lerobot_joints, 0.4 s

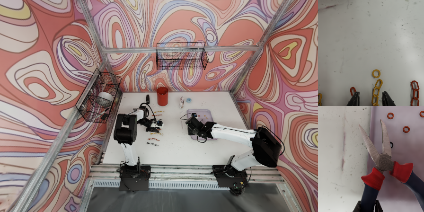R joints 48 86 50 -29 23 40, 269 -101 76, 55 3 -84, 6 -100 0, 16. L joints -7 106 62 -50 44 102, 280 152 47, -13 -68 -72, -96 26 -7, 27. Camera -154 115 880, 63 3 -78, 0 -100 -4
{"right_j1.pos": 48.4, "right_j2.pos": 85.8, "right_j3.pos": 49.8, "right_j4.pos": -29.1, "right_j5.pos": 23.1, "right_j6.pos": 39.7, "right_grip.pos": 17, "left_j1.pos": -6.5, "left_j2.pos": 106.0, "left_j3.pos": 61.7, "left_j4.pos": -50.0, "left_j5.pos": 44.0, "left_j6.pos": 102.2, "left_grip.pos": 29}

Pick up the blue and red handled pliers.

{"right_j1.pos": 39.4, "right_j2.pos": 87.9, "right_j3.pos": 54.8, "right_j4.pos": -37.6, "right_j5.pos": 28.5, "right_j6.pos": 53.3, "right_grip.pos": 1, "left_j1.pos": -6.5, "left_j2.pos": 105.5, "left_j3.pos": 62.1, "left_j4.pos": -50.5, "left_j5.pos": 44.2, "left_j6.pos": 102.2, "left_grip.pos": 29}
